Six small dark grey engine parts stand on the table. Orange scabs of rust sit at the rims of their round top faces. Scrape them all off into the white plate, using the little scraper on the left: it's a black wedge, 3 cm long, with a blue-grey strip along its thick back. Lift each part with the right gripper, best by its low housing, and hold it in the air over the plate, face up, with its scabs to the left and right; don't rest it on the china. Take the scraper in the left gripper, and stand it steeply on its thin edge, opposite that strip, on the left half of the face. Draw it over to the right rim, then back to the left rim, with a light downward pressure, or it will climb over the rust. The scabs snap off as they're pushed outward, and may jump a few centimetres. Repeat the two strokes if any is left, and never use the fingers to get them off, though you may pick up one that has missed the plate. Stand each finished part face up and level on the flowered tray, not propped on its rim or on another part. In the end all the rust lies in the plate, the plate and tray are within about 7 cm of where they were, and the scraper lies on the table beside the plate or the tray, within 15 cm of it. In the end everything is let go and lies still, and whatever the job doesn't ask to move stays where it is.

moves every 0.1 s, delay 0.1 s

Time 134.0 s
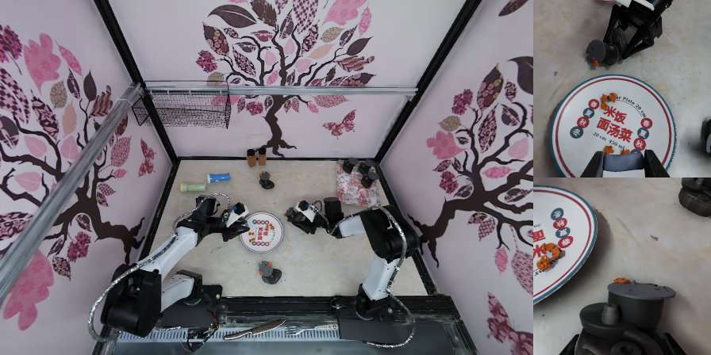C551 R540722365425555538545499589055 L487695344581553525533494406030

R505503497497501499500
R505501498
R506502497
R508503496
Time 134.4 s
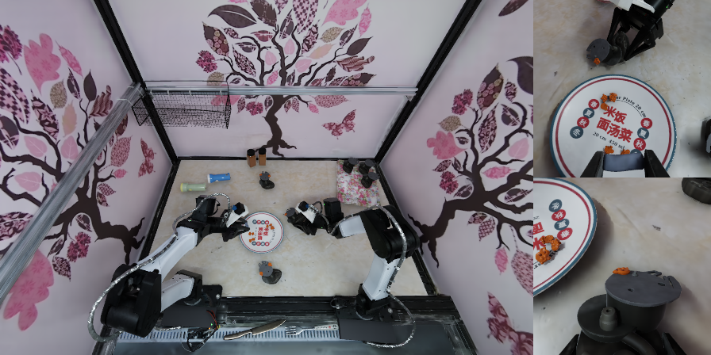C551 R540723364426557537545501589055 L487695344581553525533494406030

R508504495
R508504495
R508505494
R509506494
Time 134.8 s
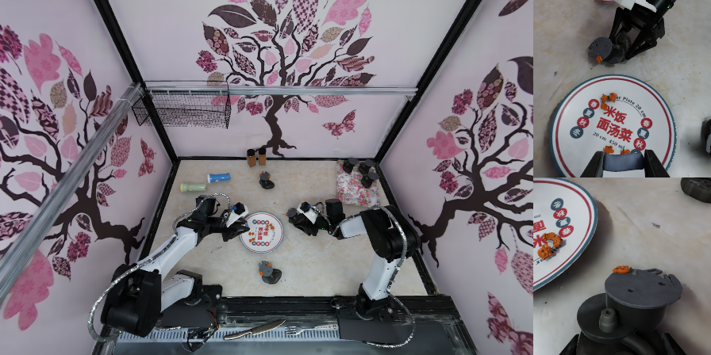C551 R542723364426556537545501589055 L487695344581553525533494406030

R509507494
R509508493
R509509493498500498500
R510509493497500498500
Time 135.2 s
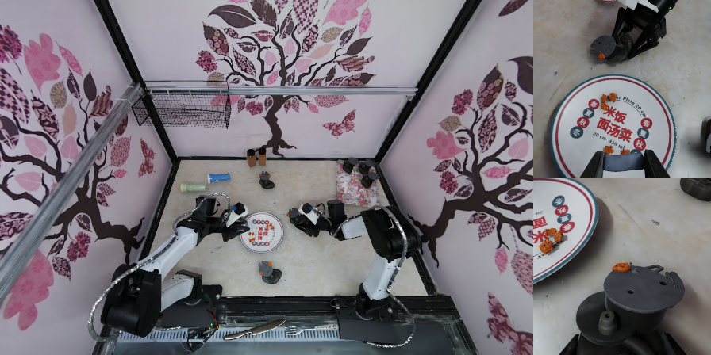C551 R543724363425555537545500589055 L487695344581553525533494406030

R508509494497500498500
R506508495497501498500
R505507496497501498500
R504507496497501498500
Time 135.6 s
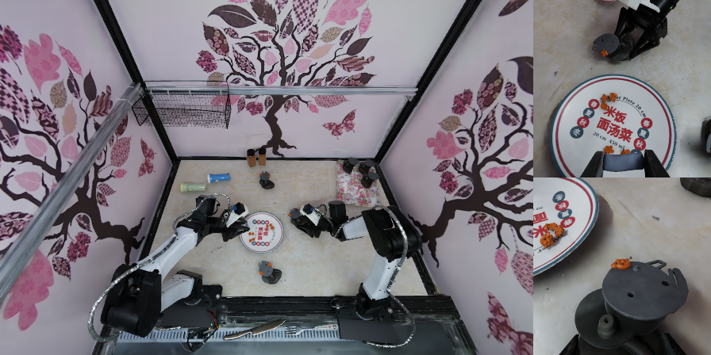C551 R544724362425555537545500589055 L487695344581553525533494406030

R504506496498500498500
R503506496
R503505497
R502505497
